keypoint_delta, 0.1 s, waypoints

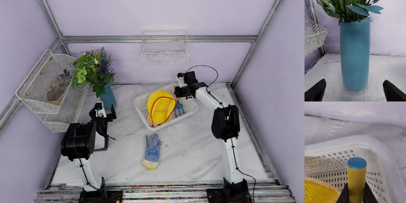R 162 779 716, -35 75 56, 93 19 33, 21. L -286 753 578, -10 2 99, 99 1 10, 93. Camera 877, 0 77 64, 100 0 0

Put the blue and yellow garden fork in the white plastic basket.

R496494508521501513481492499 L501498500500503499500504499
